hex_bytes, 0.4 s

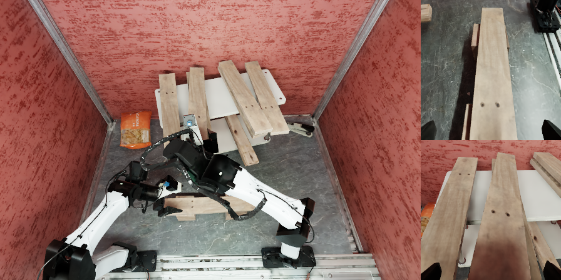R -63 587 411, -12 36 93, 99 -5 15, 92. L -133 837 293, 83 55 2, 4 -2 -100, 93. Camera 1005, -1 83 56, 100 2 0

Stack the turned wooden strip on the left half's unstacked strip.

80180C89A80480980800080080080080080080000A
